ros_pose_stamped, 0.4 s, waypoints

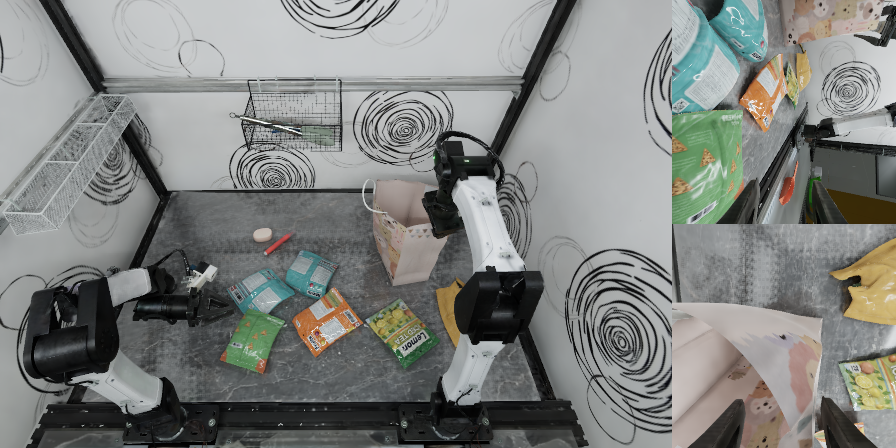R 395 -315 238, 26 -8 -96, -95 -18 -25, 53. L 224 197 130, 9 -96 -28, -10 -29 95, 37. Camera -128 -61 879, 64 0 -77, -1 -100 0
right_pose: {position: {x: 0.3953, y: -0.3154, z: 0.2383}, orientation: {x: -0.758, y: 0.638, z: -0.127, w: 0.057}}
right_gripper: {position: 0.0533}
left_pose: {position: {x: 0.2241, y: 0.1965, z: 0.1303}, orientation: {x: 0.799, y: -0.014, z: 0.068, w: 0.597}}
left_gripper: {position: 0.0371}

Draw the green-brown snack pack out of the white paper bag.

right_pose: {position: {x: 0.4121, y: -0.3063, z: 0.2792}, orientation: {x: -0.756, y: 0.621, z: -0.141, w: 0.150}}
right_gripper: {position: 0.0542}
left_pose: {position: {x: 0.2238, y: 0.1972, z: 0.1330}, orientation: {x: 0.803, y: -0.009, z: 0.069, w: 0.593}}
left_gripper: {position: 0.0384}
